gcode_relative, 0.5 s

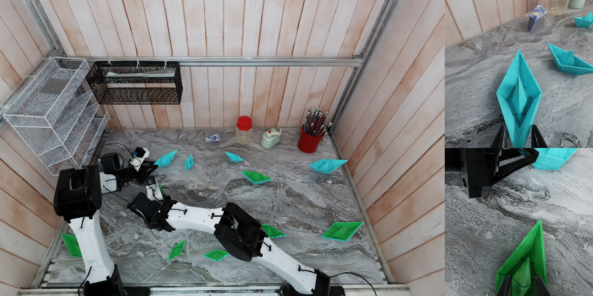R 332 224 41, 73 23 -65, 30 -95 -1, 22. L 499 271 40, 63 -69 -35, -74 -67 -1, 19. Camera -141 -28 901, 65 0 -76, -1 -100 -1

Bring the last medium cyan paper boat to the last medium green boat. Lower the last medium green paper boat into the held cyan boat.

T1 G91 G1 X-0.1 Y-0.3 Z-0.1 A0.0 B0.0 C0.0 S8.2
T2 G91 G1 X0.0 Y0.0 Z0.0 A0.0 B0.0 C0.0 S15.5
